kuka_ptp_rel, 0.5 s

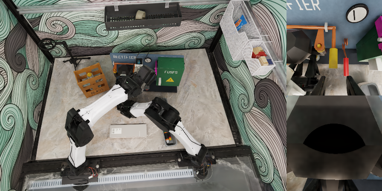R joints 51 137 83 43 58 9, 464 46 111, 99 -13 -10, -13 -99 1, 34. L joints -50 116 109 -48 -28 -35, 394 -37 214, 69 -9 -71, -11 -99 2, 34. Camera -103 -26 992, 46 -2 -89, -7 -100 -1

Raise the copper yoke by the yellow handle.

R: GRIP(25.1)
L: PTP_REL {A1 0.05, A2 -0.14, A3 -0.40, A4 0.42, A5 0.08, A6 -0.06}
L: GRIP(34.2)
